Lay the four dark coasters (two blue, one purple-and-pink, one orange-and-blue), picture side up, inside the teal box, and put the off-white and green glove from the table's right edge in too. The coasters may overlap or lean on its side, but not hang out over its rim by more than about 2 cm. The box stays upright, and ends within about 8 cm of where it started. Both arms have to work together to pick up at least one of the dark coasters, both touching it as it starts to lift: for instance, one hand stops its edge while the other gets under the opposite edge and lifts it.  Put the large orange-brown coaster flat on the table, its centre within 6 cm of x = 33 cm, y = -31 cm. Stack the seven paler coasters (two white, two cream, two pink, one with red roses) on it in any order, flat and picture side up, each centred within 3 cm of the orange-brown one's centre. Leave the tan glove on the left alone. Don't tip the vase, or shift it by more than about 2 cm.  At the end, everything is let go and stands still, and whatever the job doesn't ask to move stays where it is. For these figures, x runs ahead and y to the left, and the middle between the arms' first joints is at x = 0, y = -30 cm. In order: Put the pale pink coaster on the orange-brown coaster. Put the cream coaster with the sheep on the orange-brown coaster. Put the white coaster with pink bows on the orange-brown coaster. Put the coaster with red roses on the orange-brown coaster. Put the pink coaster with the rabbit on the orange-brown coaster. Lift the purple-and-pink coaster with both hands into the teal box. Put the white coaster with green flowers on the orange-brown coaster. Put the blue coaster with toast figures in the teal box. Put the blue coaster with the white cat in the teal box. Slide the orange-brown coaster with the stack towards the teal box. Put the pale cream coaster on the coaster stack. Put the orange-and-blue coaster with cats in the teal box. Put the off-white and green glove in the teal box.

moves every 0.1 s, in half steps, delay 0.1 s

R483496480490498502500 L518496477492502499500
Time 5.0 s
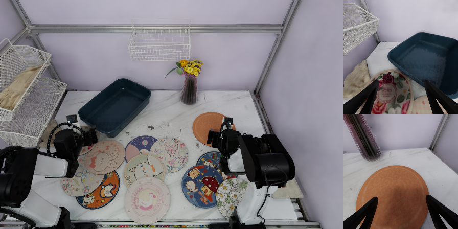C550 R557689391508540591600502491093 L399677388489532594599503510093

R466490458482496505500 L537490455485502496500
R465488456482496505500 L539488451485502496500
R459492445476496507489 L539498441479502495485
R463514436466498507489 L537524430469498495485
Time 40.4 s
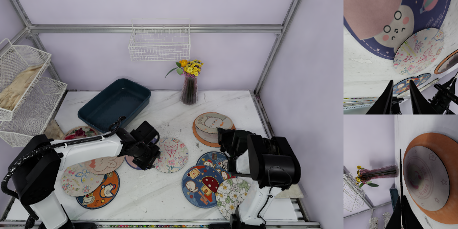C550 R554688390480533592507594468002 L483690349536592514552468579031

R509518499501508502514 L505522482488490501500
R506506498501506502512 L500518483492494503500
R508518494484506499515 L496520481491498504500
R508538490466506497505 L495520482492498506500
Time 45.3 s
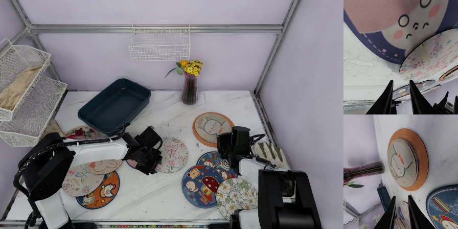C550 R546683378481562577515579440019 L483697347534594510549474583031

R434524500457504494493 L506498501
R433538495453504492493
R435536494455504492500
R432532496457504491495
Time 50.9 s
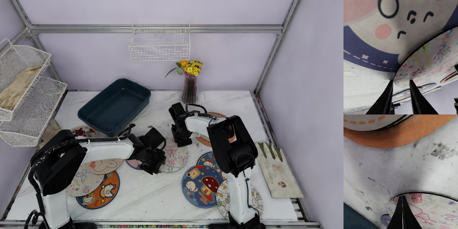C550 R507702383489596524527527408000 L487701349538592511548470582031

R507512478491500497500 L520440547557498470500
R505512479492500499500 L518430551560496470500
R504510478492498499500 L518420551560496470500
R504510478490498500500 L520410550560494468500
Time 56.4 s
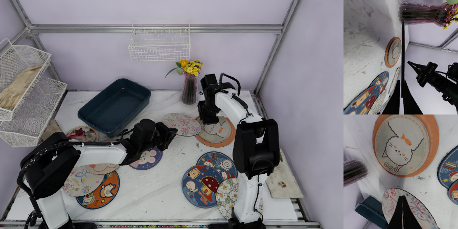C550 R537673390493596526511527404000 L506668378571538560522408532003

R565492443498512501500 L568526552500508500499
R557494438500512500500 L571536546498508501499
R551498437500512500500 L577542537498510501499
R545502435500512500500 L576548532497510502499
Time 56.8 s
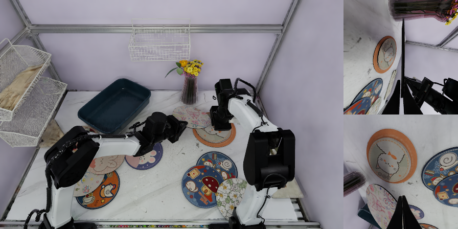C550 R548672379495597524504525403000 L517667387573533560519406528003

R536506433503512500500 L581556522498510504499
R526512428503514500500 L584560512496512505499
R517516430502514499500 L585562509498510504499
R510510459502512499500 L580570500498510504499
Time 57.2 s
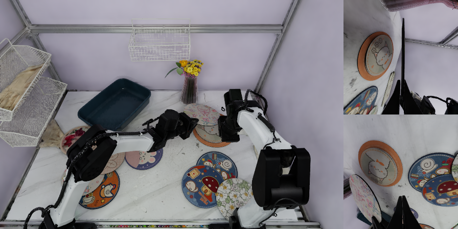C550 R552673366497597524499524403000 L531671391576530557519405525003

R510506486504508499500 L578576492498508504499
R507504503503506500500 L572580489496508505499
R507506503 L548582491496506505499
R506504501 L520584498496502505499
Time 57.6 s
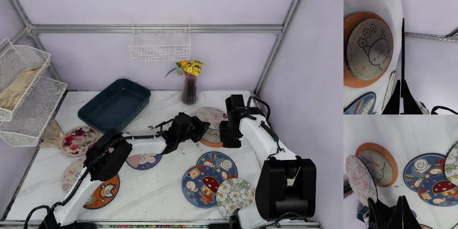C550 R553673364497597526497526403000 L543678389579529553519405523003

R504504502 L502578503496500505499
R503504500 L499568506
L497548507498498504514
L499534508500498503513
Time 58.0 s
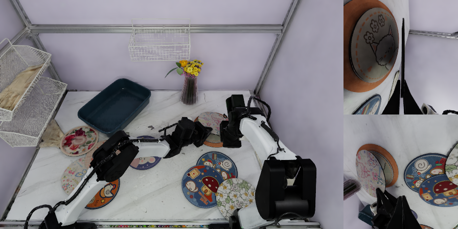C550 R553673364497596526496526404000 L544684388579531552521405524005

L496544505486498512515
L493562505474498523505
L493574505465498530509
L493588500458498534506
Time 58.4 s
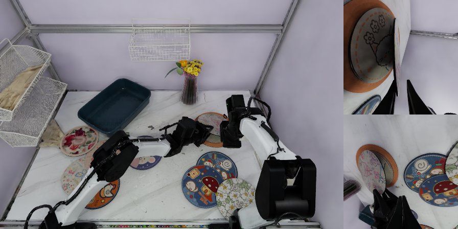C550 R553674364497597526495526404000 L545683389578536552524407528022

L480594489465498530500
L467602477471498525500
L455600463475500520500
L454580459480500517500
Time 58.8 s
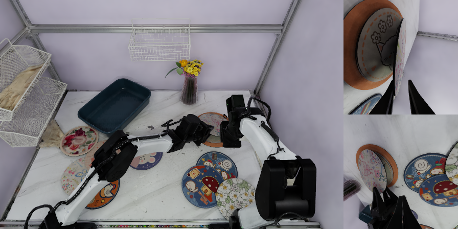C550 R553674364497597526495526404000 L543691387573548548533413537025

L455546456484500511500
L459508458489500508500
L469478470491500504500
L483466480494500499500
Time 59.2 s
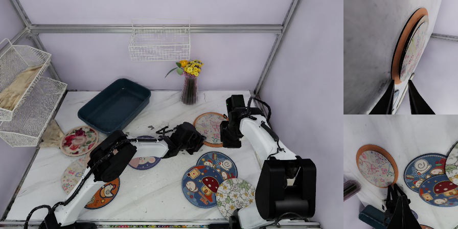C550 R553674364497597526495526404000 L536696382570556545538418542025

L492466486
L491478484494500502500
L491490484492500503500
L490498485491500504500
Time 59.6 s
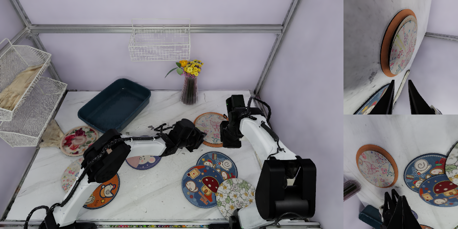C550 R553674364497597526495526404000 L536688381572552546536416540025

L490500485491500504500
L488500486492500503500
L490498485492500503500
L490498485492500503500
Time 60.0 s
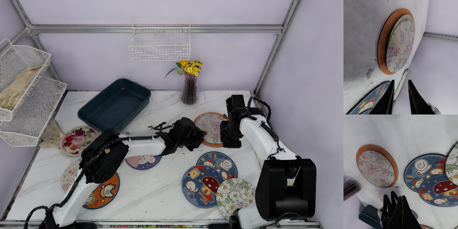C550 R553674364497597526495526404000 L536686381572552546535415540025

L491502487492500503500
L491508487491500504500
L491514487491500504500
L491518487492500506500
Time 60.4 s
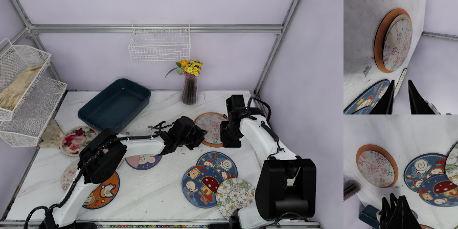C550 R553674364497597526495526404000 L536684381572551547535415540025

L492518489492500506500
L492516489492500506500
L493514490492500503500
L494510492494500502500
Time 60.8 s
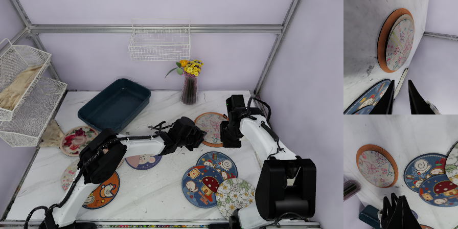C550 R553674364497597526495526404000 L535686380571554546536417542025

L497504495
hold
L502496499
hold
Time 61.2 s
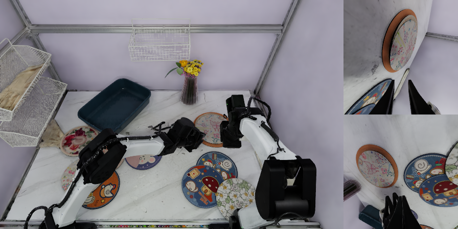C550 R553674364497597526495526404000 L535686379571555545536418543025

hold
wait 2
L480496499505508507500
L459492497508516514500
L431490495512528524500
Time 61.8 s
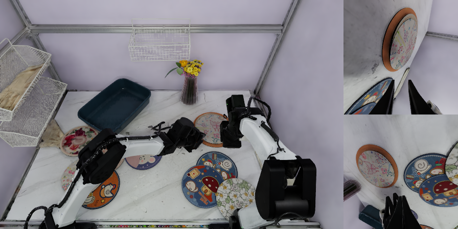C550 R553674364497597526495526404000 L533686377571556542540418542025

L414488499517534527500
L430496508513526522500
L428506501513530525500
L427516493513536530500
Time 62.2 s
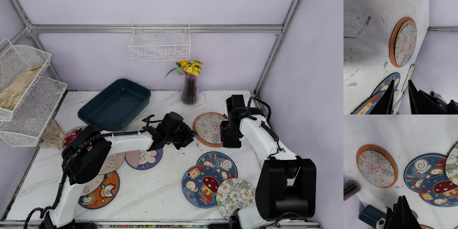C550 R553674364497597526495526404000 L523682378571560537552420531025

L438520487508530526500
L426514495511530526500
L421510494514534527500
L434514492510528525500
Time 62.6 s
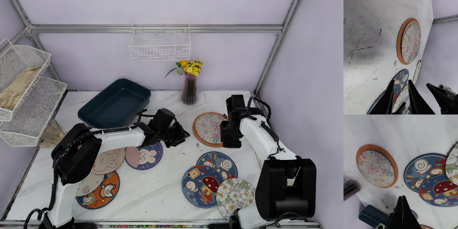C550 R553674364497597526495526404000 L512682376568567530565426518025

L427514493511530526500
L421514492512536528500
L433518491508530526500
L422516493509532528505
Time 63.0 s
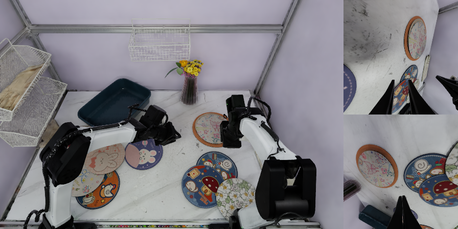C550 R553674364497597526495526404000 L502682375564573525574433505025

L417518489511536529505
L432516489507530524500
L423516488508530526500
L416518485511534529500
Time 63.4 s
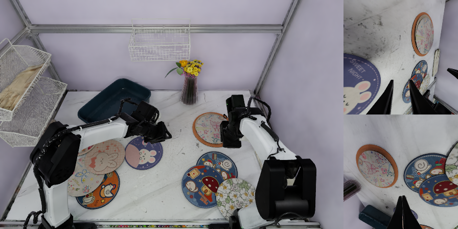C550 R553674364497597526495526404000 L492682375559578521581441491030

L431520485507530524500
L422518489508532526500
L416518488511536529500
L429518489507528524500
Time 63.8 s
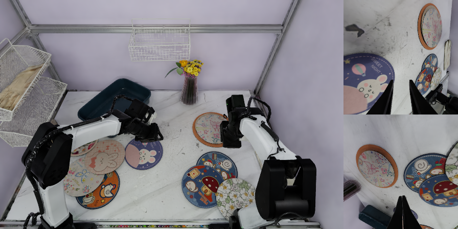C550 R553674364497597526495526404000 L482682373553583517584452476030

L420518487507530527500
L413518487509534530500
L424520489507528527500
L415520491508530529500
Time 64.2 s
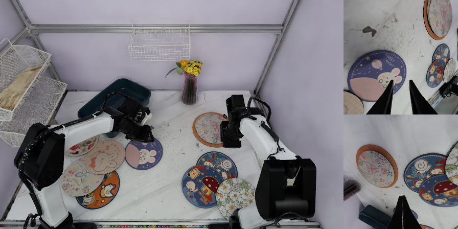C550 R553674364497597526495526404000 L472682372546587515584462462030

L409520488510534532500
L424520489507528527500
L416518488509530530500
L412518489508534533500
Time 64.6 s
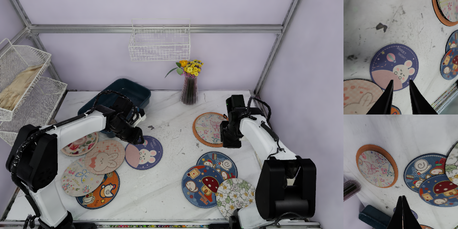C550 R553674364497597526495526404000 L462683371539591514581473448030

L422520489505526528500
L415518491506528530500
L409520488508534533500
L423518488507528527500
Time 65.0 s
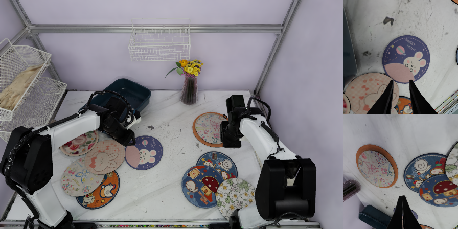C550 R553674364497597526495526404000 L451684370530594514576486436030

L414518489506530530500
L410518490507534531500
L424518489505528528500
L417518489506530530500
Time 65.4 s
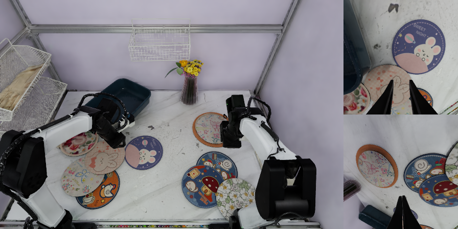C550 R553674364497597526495526404000 L440684369521596516567498426030

L412518489507534531500
L425516491506528525500
L419516493508530529500
L416516495509534530500
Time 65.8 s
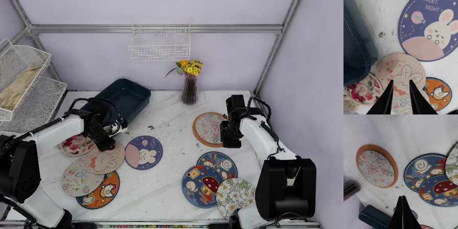C550 R553674364497597526495526404000 L430685368512597519556509418030

L429516496506528525500
L420514497508530529500
L417516499509534530500
L429516496506528525500
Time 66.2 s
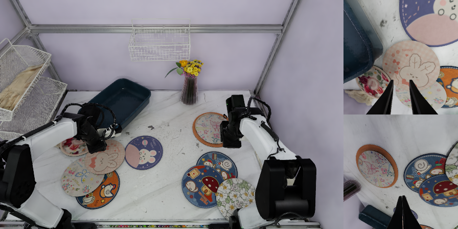C550 R553674364497597526495526404000 L419687366504597523542519411030

L423516498508530529500
L420516500511534529500
L430516498507528524500
L424516499507530527500
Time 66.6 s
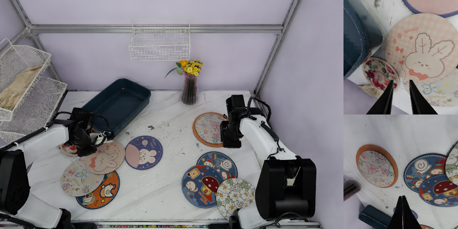C550 R553674364497597526495526404000 L408688365496596527528527408030

L422516503511534529500
L433518498507528524500
L428518499508530529500
L423518505511536529500
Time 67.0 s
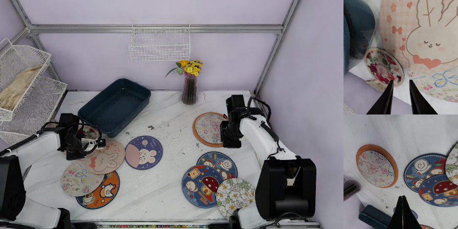C550 R553674364497597526495526404000 L399690364490594534512535407030

L433518502507528524500
L435520501507528524500
L444518507507530524500
L441522502507528524500
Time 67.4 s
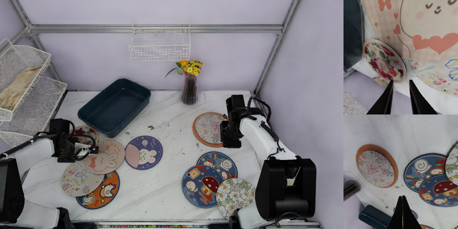C550 R553674364497597526495526404000 L389693364485591540496539408030

L455516505505522518500
L475520506504516512500
L488524504502510506500
L495530496
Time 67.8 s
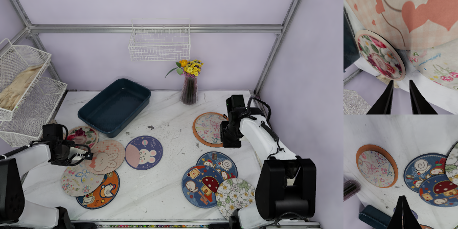C550 R553674364497597526495526404000 L384695364481588544484542410030

L495530493
L495528496
L495530496
L494534495
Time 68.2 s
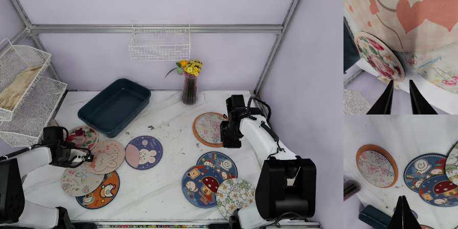C550 R553674364497597526495526404000 L384696364481587546483543411030

L494538492493500497500
L495536493493500497500
L495536493493498497500
L495530493493498497500
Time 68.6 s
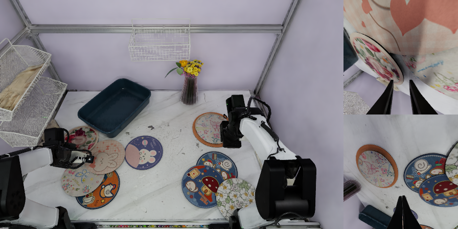C550 R553674364497597526495526404000 L384699364481587546483543411030

L497526492493498497500
L497522492493498497500
L497522492493498497500
L498524490493498497500
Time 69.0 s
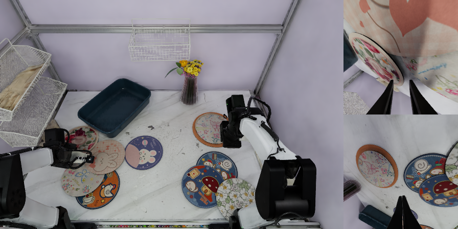C550 R553674364497597526495526404000 L384699364481587546483543412030

L498524490492498496500
L498520490493498497500
L497514492495500496500
L500514490493500497500
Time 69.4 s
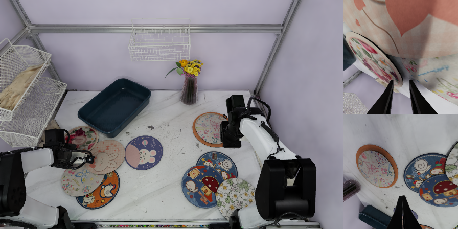C550 R553674364497597526495526404000 L383700365481587546483544412030

L502514489493500497500
L504514488492500499500
L504514485492502499500
L504512488492500499500
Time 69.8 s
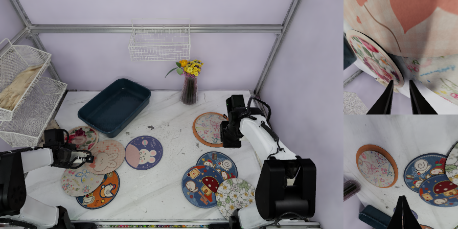C550 R553674364497597526495526404000 L383700365481586547484544412030

L504512488492500499500
L504512488492500499500
L504512485492500499500
L504512485492500499500
L504512485492500499500
L504502492492500499500
L504492499492500499500
